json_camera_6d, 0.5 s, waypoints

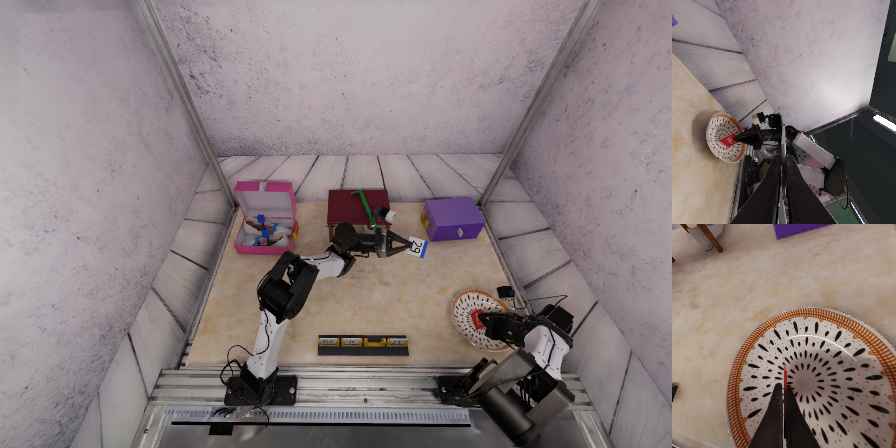R 462 291 838, -23 0 97, 97 6 23, 2. L 209 62 787, 96 4 -26, -23 -37 -90, 2. Camera 902, -2 -65 -76
{"right": {"position": [0.462, 0.291, 0.838], "rotation": [0.059, -0.998, 0.009, 0.972, 0.060, 0.225], "gripper": 0.002}, "left": {"position": [0.209, 0.062, 0.787], "rotation": [0.131, -0.929, 0.346, -0.233, -0.368, -0.900], "gripper": 0.002}}

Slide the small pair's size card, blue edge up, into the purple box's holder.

{"right": {"position": [0.462, 0.291, 0.838], "rotation": [0.061, -0.998, 0.012, 0.971, 0.062, 0.231], "gripper": 0.030}, "left": {"position": [0.209, 0.062, 0.787], "rotation": [0.145, -0.927, 0.345, -0.226, -0.371, -0.901], "gripper": 0.000}}
